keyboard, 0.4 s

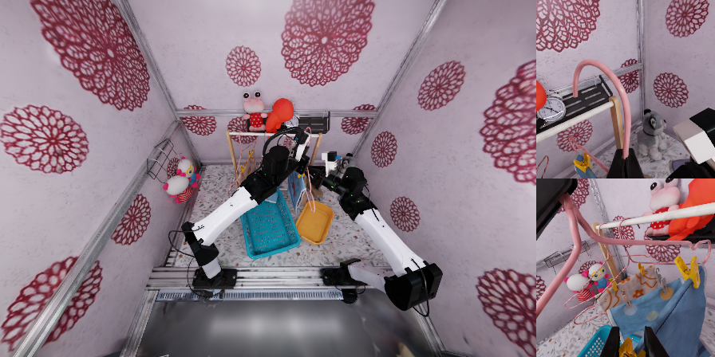R 161 492 454, -77 2 64, 62 30 73, 19. L 141 386 457, 66 -1 75, 75 10 -66, 4. Camera 891, 0 77 63, 100 0 0

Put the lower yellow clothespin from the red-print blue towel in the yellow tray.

R> f1 x2 L> r1 w1 x4
